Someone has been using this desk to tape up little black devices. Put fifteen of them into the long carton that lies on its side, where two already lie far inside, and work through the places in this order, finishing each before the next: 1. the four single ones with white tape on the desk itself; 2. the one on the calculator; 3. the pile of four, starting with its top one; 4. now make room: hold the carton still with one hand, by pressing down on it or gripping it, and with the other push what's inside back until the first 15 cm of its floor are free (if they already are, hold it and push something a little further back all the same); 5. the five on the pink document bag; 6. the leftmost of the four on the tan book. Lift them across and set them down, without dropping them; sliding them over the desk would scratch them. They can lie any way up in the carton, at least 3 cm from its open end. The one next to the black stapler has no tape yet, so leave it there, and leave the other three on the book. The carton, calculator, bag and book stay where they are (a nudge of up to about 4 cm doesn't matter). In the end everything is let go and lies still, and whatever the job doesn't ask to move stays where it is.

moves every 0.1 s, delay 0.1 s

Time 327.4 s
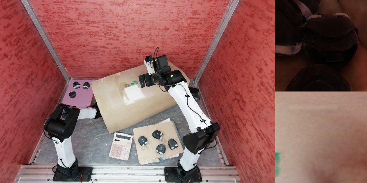C550 R515639392469566569591500541090 L473711369584554510516493402065

L417471513500470499500
L412477520499463503500
L408482525497456506525
L406486529495452508525
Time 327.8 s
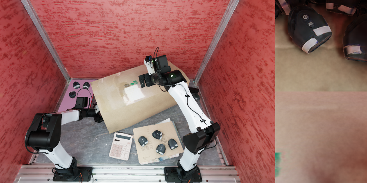C550 R515639392469566569591500541090 L445703376574554540550495414076

L406489530494449508514
L405490531493447507500
L404488532494445506500
L402482536496443505500
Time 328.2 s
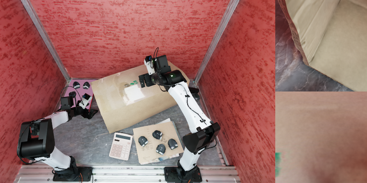C550 R515639392469566569591500541090 L417702385542564564586494450090

L401476538500442504500
L402478536501441503500
L412486531502448501500
L422488526503454501500
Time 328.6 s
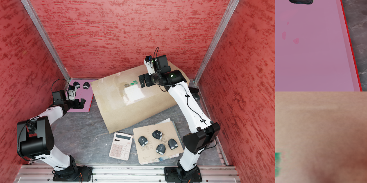C550 R515639392469566569591500541090 L391696397501566575600497501090

L444489519504469501500
L463488515505481502500
L478490508504490502500
L485492505503494502500
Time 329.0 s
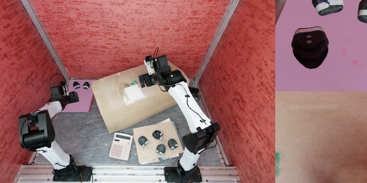C550 R515639392469566569591500541090 L380695402484566574597497524090

L488492503503496502500
L489492503503497502500
L490493502503497502500
L490493502503497502500
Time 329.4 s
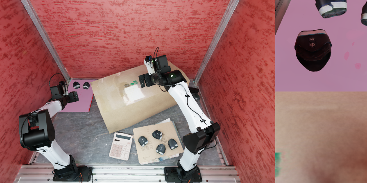C550 R515639392469566569591500541090 L380695403483566574597497525090

L491494502503497502500
L493494503503498502500
L497495503
L499497502
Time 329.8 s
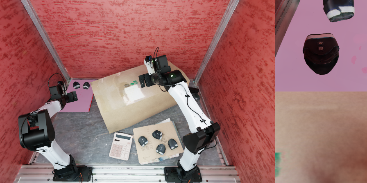C550 R515639392469566569591500541090 L377694403480564574596499527090

hold
hold
hold
hold
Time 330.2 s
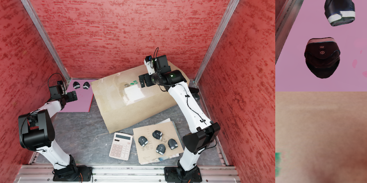C550 R515639392469566569591500541090 L377693403480563575596499527090

hold
L499505505498501499500
L498509511
L492519529497501499500
L488529542497501499500
L486538549
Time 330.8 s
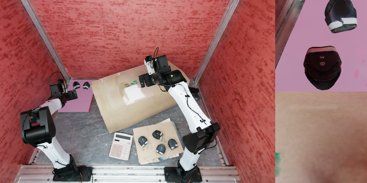C550 R515639392469566569591500541090 L375697412480564574596499527090

L487542546500501500500
L492537532500501500500
L495531521500501500500
L498522512499501500500
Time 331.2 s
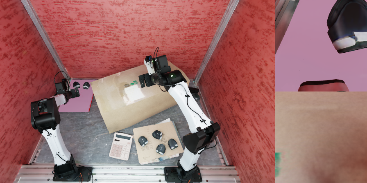C550 R515639392469566569591500541090 L371712424480566573596499527090

L499517509499501500500
L501511505
L502507502
L502505501
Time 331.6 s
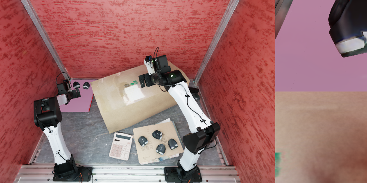C550 R515639392469566569591500541090 L370715426480566572596499527090

L502504501
L502504501
L502504500
L502505500
L502503500
L502502500
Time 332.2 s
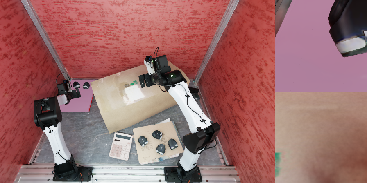C550 R515639392469566569591500541090 L370716426480566572596499527090

hold
hold
hold
L500500500500500500460
L500500500500500500460
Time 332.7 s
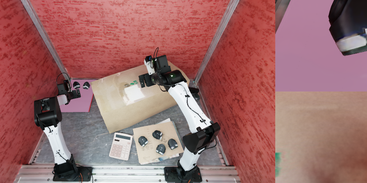C550 R515639392469566569591500541090 L370716426480566572596499527072

L500500500500500500460
L500500500500500500460
L500500500500500500460
L500500500500500500460
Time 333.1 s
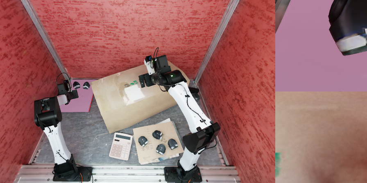C550 R515639392469566569591500541090 L370716426480566572596499527054

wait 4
L500493500501500500490
L500486500502500500490
L505469498507502501490
L511452497511505502490
L527443482514510502490
L541435471517514502490
L557442458517519501490
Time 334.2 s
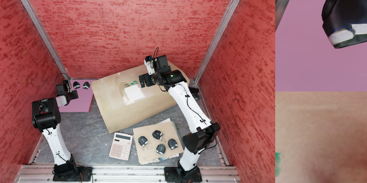C550 R515639392469566569591500541090 L375709419484563576597498523054

L570454452517522500490
L577467448516525500490
L579475446515526500490
L580478449517528500490
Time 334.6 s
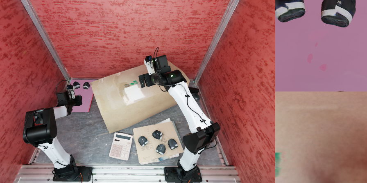C550 R515639392469566569591500541090 L396702400502555583600495501054

L582477453518529500490
L585480464518530499490
L587482474517530499490
L584489493513526500490
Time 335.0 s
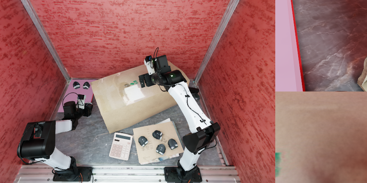C550 R515639392469566569591500541090 L422702387528546584596495471054

L579496506509522500490
L567508516502516501490
L556514522497511502490
L544511525496506503490
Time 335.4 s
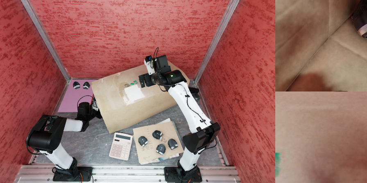C550 R515639392469566569591500541090 L449706391547545576586497449054

L538511523495503504490
L531512518494501504490
L526514515492500504490
L520515511491499504490
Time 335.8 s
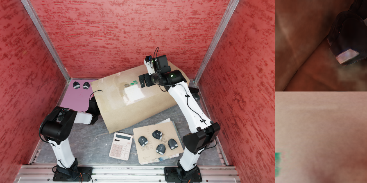C550 R515639392469566569591500541090 L459708398548549573584499446054

L517516509491499505490
L513518505490499505490
L511520502489499506490
L510514502492500504490
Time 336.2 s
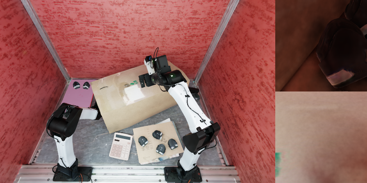C550 R515639392469566569591500541090 L465711402546556569584499445054

L510508503495501502490
L507504500497500501490
L504502499
L503503496
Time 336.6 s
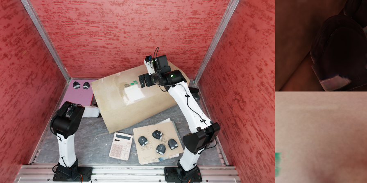C550 R515639392469566569591500541090 L467713404545559568584499445054

L503502496
L503502497
L503502496
L503502497498501499514
L503502496498501499512
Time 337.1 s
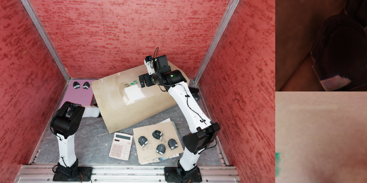C550 R515639392469566569591500541090 L467713404544559568584500446054

L503502496498501499511
L502502497
hold
hold
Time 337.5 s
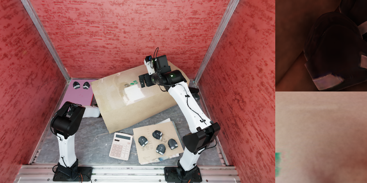C550 R515639392469566569591500541090 L468713403545560567584499445065

hold
hold
hold
hold
hold
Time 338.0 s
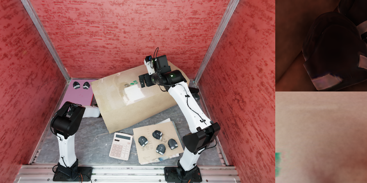C550 R515639392469566569591500541090 L468713403545560566583498445065

L500493497503501498500
L499485495507501496500
L495480489509502495500
L490474484511502494500
L485464486515502493500
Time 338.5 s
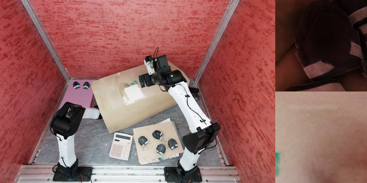C550 R515639392469566569591500541090 L467715398549558565582496443065

L481457490518501492500
L468457488519498492500
L457460482518495493500
L434472476510487498500
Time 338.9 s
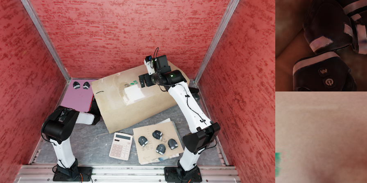C550 R515639392469566569591500541090 L458709391552549570582495443065

L419481473504480503500
L410485483499475507516
L407491490495473510516
L411494507491471509509
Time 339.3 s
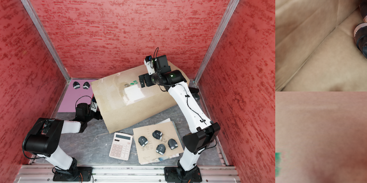C550 R515639392469566569591500541090 L428704385531550581594496467081

L414497516487469507500
L427492536486470505500
L436490549486470503500
L449496559486472501500
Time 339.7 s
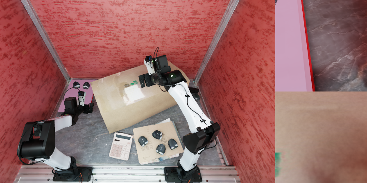C550 R515639392469566569591500541090 L409699397509557581599498490081

L456500561487472500500
L466499557490476501500
L473496552494480502500
L483493538498487502500
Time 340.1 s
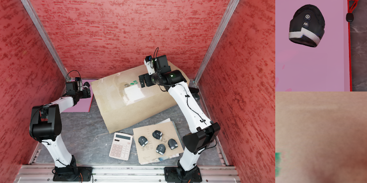C550 R515639392469566569591500541090 L400696420494563577599496511081

L491491529501493503500
L496495513501496503500
L498497506500497503500
L497499502500497503500
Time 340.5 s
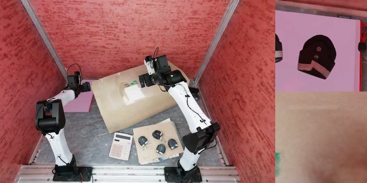C550 R515639392469566569591500541090 L399694427492563577599496514081

L496499502500496503500
L496498502501496503500
L496498502501497503500
L497498502501497502500
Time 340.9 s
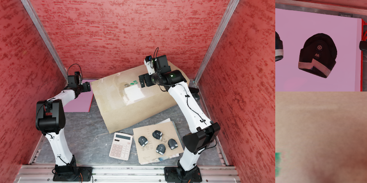C550 R515639392469566569591500541090 L398695427490563577599497515081

L498498502
L498498502
L499498502
L500498502
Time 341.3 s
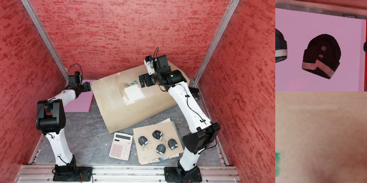C550 R515639392469566569591500541090 L398695427487563577598499517081

L500498501
hold
hold
L504507500495506500500
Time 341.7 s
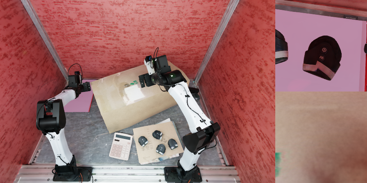C550 R515639392469566569591500541090 L398694427487562577598499517081

L507515499490510499500
L506523507486515499500
L503531512482519498500
L496536525485518498500
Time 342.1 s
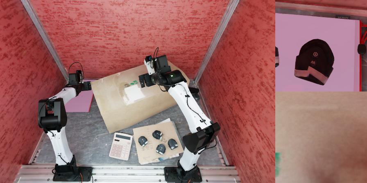C550 R515639392469566569591500541090 L400697435496568573600499506081

L488538533488514498500
L486539530494507499500
L488537525498502499500
L495533512
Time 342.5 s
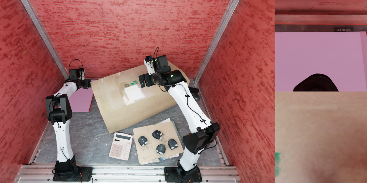C550 R515639392469566569591500541090 L396707446500571571600499500081

L497526509498501499500
L498517506
L499512505
L499508502
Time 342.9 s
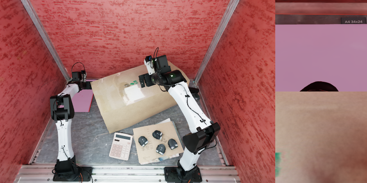C550 R515639392469566569591500541090 L396715448501572569600499500081

L499506501
L498504500
L498502500
L498503500
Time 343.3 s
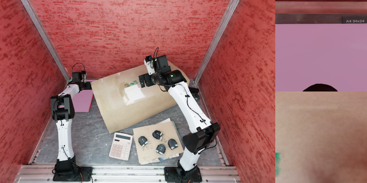C550 R515639392469566569591500541090 L395715449500572570600499500081

L498503500
L499503499
L499503498
L499503498
L499502498
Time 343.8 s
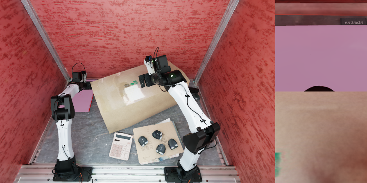C550 R515639392469566569591500541090 L396715449502572570600498500081

L498502498
L498502498
L498502499
L499502499
